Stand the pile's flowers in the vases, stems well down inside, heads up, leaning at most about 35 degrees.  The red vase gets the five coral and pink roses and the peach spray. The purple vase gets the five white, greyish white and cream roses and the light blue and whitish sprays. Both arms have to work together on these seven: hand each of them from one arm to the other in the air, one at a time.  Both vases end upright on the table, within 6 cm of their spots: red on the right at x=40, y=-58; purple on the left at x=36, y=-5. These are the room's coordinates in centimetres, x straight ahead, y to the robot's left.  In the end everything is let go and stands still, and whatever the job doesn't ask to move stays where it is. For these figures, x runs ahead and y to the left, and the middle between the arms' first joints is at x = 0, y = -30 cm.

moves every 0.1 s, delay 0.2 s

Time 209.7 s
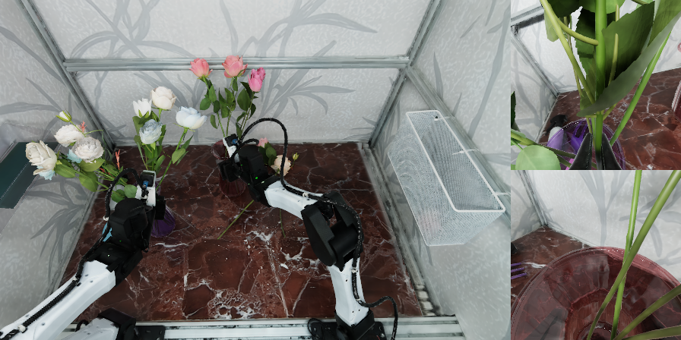C551 R474677405446533578582500557071 L423661364488519598596529506008

R501423499516500510490 L502496502
R501424499517500511490 L502496502
R500425501517500511490 L502497502
R499427502518500511490 L502497501
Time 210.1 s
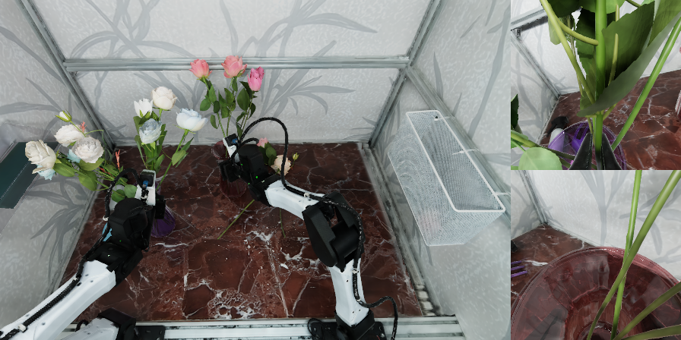C551 R474676404446534577582500557071 L423660364488518598595529506008

R499435503516500511490 L502498501
R512444499514502509490 L502502500501500501492
R524456495511504506490 L503506500500500502492
R524474496507504504490 L503507500
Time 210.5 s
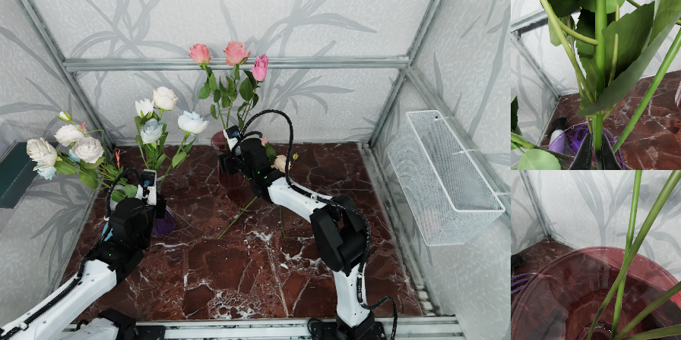C551 R475661404445524580582500557071 L424660364488517598595530507008

R532494494504506502490 L501506500499500501523
R536513493501507500490 L499505500499500500523
R533525493499506499490 L499505499499500500517
R535526493498507499490 L500508499
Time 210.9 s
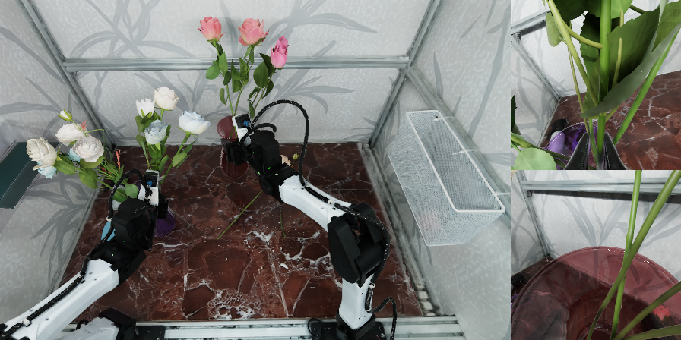C551 R484648401448515584585500553071 L424660365487515598595531508029

R538519493500507500490 L500509499497501501500
R533512492502506501490 L500509499497501501500
R536506491503506502490 L500508491497501501500
R538505491504507502490 L502507482497501501500
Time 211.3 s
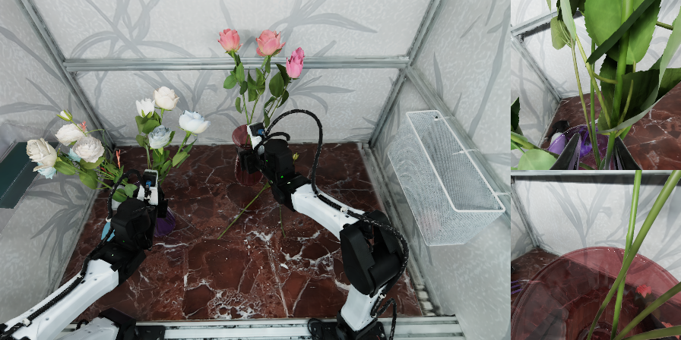C551 R494654398453521586588500548071 L424659365487514598595530508030

R532507492504506502490 L502506480
R535511492503506502490 L503500471
R536514492502506501490 L500500464
R532516492501505501490 L499503465498497501500
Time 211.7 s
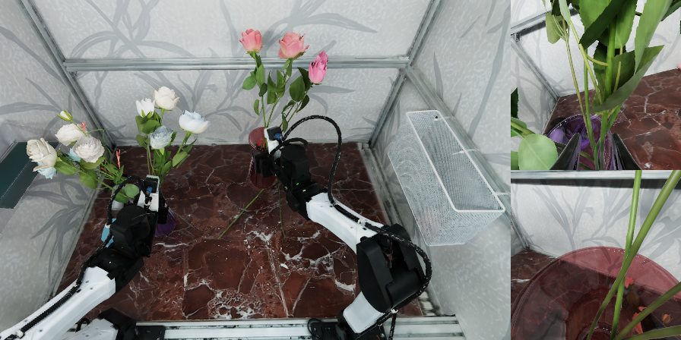C551 R507653394460518590591499541071 L426660359491515598595531504030

R533516491501505501490 L497503463497496500511
R533515491502505501490 L497505461496496500511
R529516491501504501490 L496506463496497500506
R533516491501504501490 L498501472496502499500
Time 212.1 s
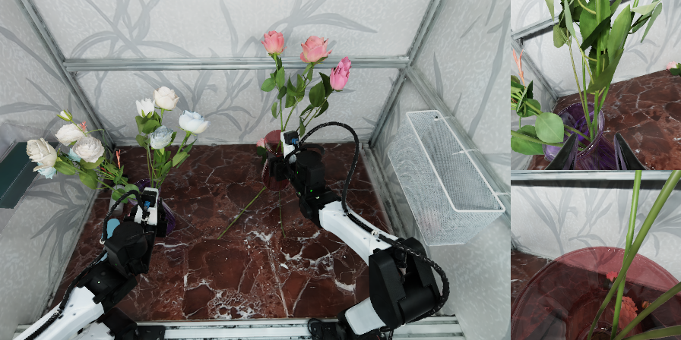C551 R520654390467517593594499534071 L430658347494514599595531501041

R534516490501504501490 L501497483495507498500
R529517491501503500490 L505497491495509499500
R530518490500504500490 L513488494496514496500
R532518490500504500490 L517481496497518494500
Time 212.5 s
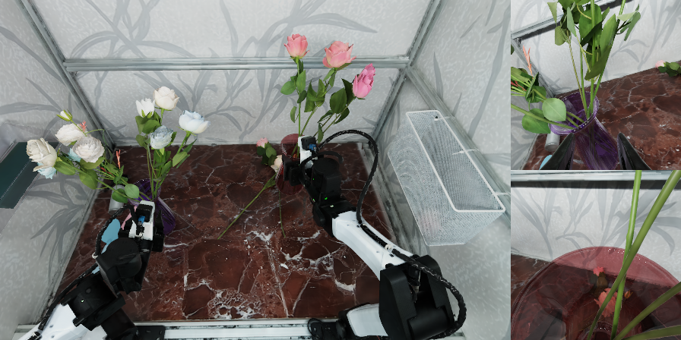C551 R531654387473517595596500527071 L430658340499515599596529496041

R528519491 L515480498498516493500
R531521491499503500490 L518478497498519492500
R531523490499503500490 L523478496498522492500
R524526491 L520480496498520493500
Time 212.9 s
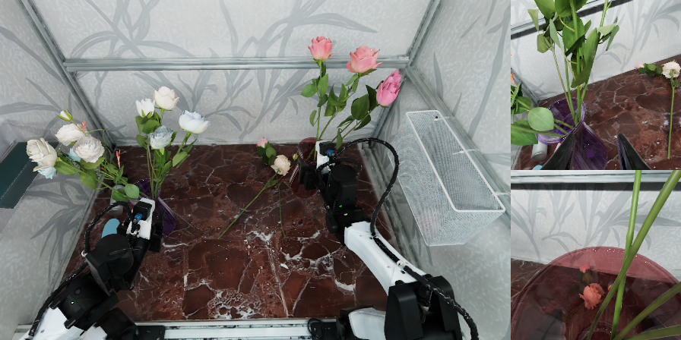C551 R544653383481515597598500519071 L434654340515518597595524480041

R521534493498501500490 L524478495499523493500
R517541495499500500490 L528477494498526493500
R510549497 L530473494498528492500
R505551498499499500490 L532470493498531491500
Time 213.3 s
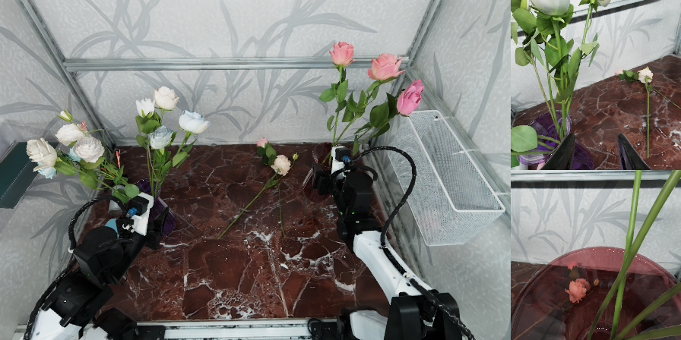C551 R553657380486515598599500514071 L438650340531518593592518465041

R498548502 L533469491499532491500
R496545504501497500490 L534470490499532490500
R496535503501497500490 L527474488500525492500
R496529501502497500490 L524472488502523492500
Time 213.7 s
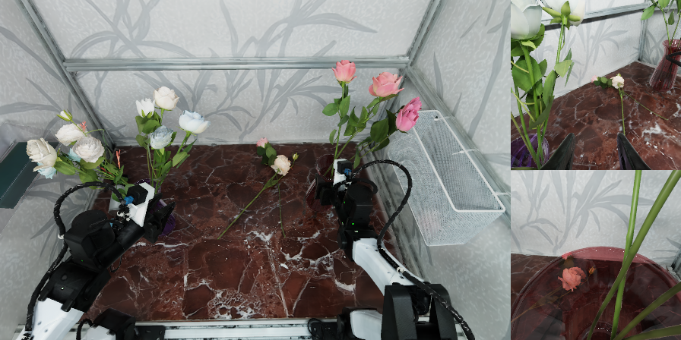C551 R556668379488517598599500513071 L445645341554518582582510444041

R497523500502498500490 L521470489502521492500
R497523501 L519468492503519492500
R497524500 L513471494503514494500
R497527499 L511476494503512494500
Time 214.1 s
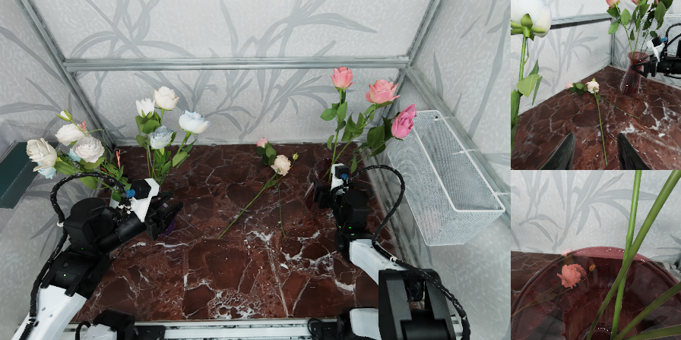C551 R555672380487515598599500513071 L453641340573516566567504425041

R497528498498498500490 L509477494502511495500
R497529498498498500490 L509475494503510495500
R497530497497498500490 L508475495503510495500
R497528497497498500490 L505478495503507495500
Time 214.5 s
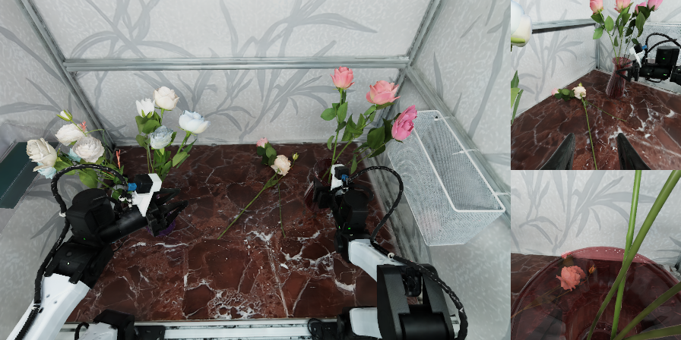C551 R555673380487514598599500513071 L456639339580515557558500419041

R497526497497498500490 L505479496502507495500
R497524497497498500490 L506479496502508496500
R497524497497498500490 L504480497502506496500
R497525497497498500490 L502482497502504497500
